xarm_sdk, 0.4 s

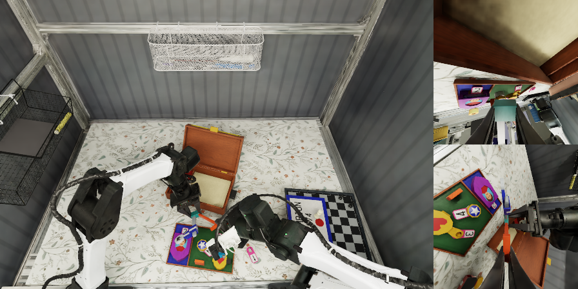R 176 -58 147, 39 69 -61, 53 37 76, 9. L 243 23 72, -36 -34 -87, 29 -92 24, 31. Camera -122 -49 882, 63 -1 -77, -2 -100 0
right.set_servo_cartesian([175.7, -58.5, 147.0, 128.6, -13.1, 140.4])
right.set_gripper_position(78)
left.set_servo_cartesian([243.0, 22.7, 71.8, 164.2, 25.9, 10.4])
left.set_gripper_position(279)

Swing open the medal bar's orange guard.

right.set_servo_cartesian([179.8, -62.3, 147.0, 127.0, -16.1, 144.6])
right.set_gripper_position(22)
left.set_servo_cartesian([241.4, 23.2, 71.7, 164.5, 26.1, 10.9])
left.set_gripper_position(0)
